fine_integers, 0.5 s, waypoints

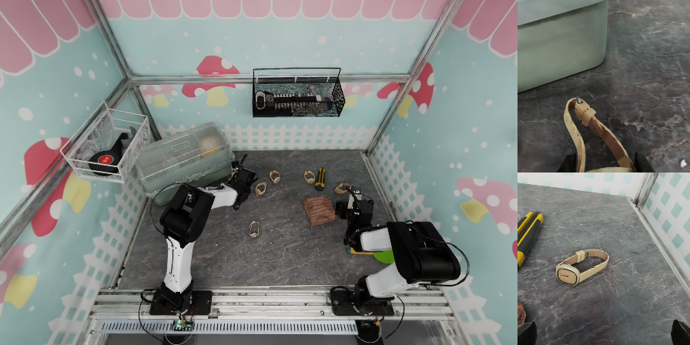R 365 -351 86, 88 -28 -38, -21 -95 21, 90. L 475 149 54, 73 19 -65, 22 -97 -4, 37. Camera -122 47 861, 64 0 -77, 0 -100 0
36467,-35145,8649,23824,-931,15467,9040,47496,14930,5380,-27290,-2811,-12471,3733

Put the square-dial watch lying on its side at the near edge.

36468,-35145,8651,23823,-932,15468,9040,47591,14484,6911,-27237,-2954,-12910,2694
